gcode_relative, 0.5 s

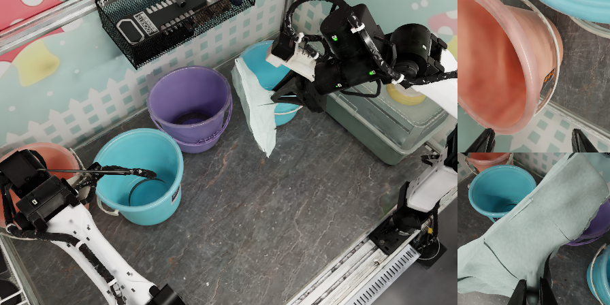R 322 -87 392, 59 50 -64, 65 -76 0, 9. L 469 379 229, 49 11 -87, -85 -18 -50, 57. Camera 7 286 962, 41 -32 -86, -62 -79 0

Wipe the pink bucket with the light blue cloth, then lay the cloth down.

T1 G91 G1 X0.0 Y0.0 Z0.0 A0.0 B0.0 C0.0 S0.0
T2 G91 G1 X15.4 Y3.5 Z-26.3 A0.3 B0.1 C-0.5 S51.1
